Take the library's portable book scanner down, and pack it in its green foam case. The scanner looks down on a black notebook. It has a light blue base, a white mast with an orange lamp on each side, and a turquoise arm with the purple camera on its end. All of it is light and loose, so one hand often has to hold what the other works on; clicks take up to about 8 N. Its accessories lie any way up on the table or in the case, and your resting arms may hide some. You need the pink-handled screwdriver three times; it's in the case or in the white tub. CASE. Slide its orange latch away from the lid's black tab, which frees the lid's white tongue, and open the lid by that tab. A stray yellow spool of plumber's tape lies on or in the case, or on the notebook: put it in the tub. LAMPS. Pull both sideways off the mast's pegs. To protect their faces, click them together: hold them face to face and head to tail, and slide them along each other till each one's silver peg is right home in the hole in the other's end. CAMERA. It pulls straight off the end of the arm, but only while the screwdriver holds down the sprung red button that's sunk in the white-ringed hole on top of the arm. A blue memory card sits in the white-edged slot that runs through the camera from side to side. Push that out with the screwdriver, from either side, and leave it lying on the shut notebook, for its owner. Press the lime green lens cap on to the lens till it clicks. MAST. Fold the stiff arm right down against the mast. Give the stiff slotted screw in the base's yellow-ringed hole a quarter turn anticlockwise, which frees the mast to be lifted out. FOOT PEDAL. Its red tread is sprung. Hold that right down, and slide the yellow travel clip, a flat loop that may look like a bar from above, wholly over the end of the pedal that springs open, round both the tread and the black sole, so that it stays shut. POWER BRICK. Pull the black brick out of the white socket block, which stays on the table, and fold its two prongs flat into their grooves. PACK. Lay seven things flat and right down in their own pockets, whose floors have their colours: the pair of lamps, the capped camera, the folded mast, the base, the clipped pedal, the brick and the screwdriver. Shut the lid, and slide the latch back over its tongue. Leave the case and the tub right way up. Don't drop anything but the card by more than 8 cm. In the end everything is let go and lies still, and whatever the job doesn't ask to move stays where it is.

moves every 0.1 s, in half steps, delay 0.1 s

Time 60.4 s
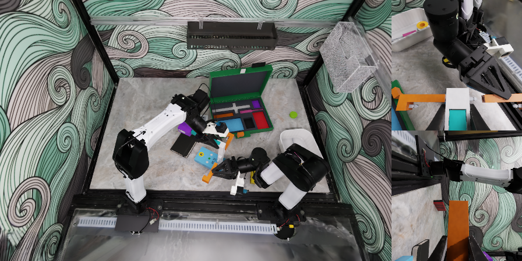C560 R513704321402501479498400504024 L521686344567563459449499414024

R495498487
R499498494
hold
hold
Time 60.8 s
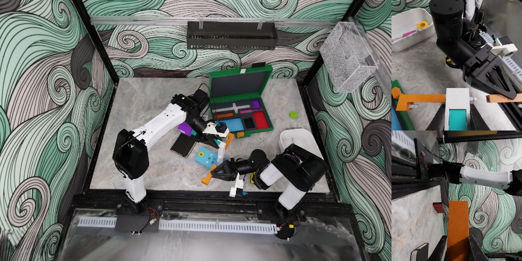C560 R512703320402500479499400505024 L521686344567563459449499414024

hold
hold
R497480484487510494490
R493460471474518491490
